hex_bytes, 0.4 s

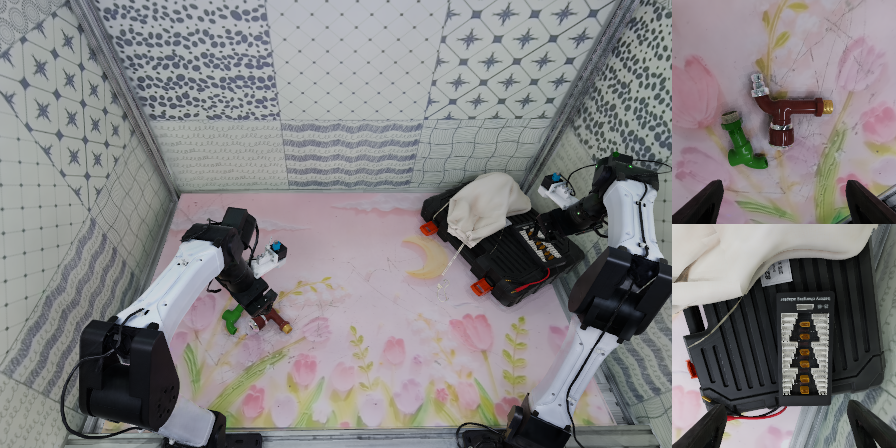R 526 705 562, -10 95 28, 95 1 31, 87. L -182 745 407, 12 99 10, 72 -1 -69, 86. Camera 883, 0 77 64, 100 0 0

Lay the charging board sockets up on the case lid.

done
